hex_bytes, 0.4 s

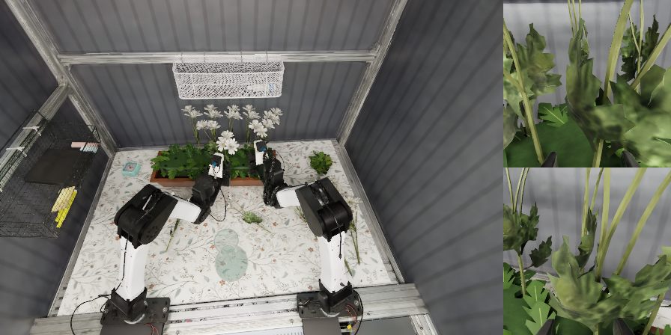R 20 712 651, -36 6 93, 93 0 36, 37. L -98 727 611, 28 -2 96, 96 5 -28, 40. Camera 880, 1 78 63, 100 -2 0

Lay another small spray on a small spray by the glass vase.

8027FB7FF800800800F6A80E7FE802820828801F75
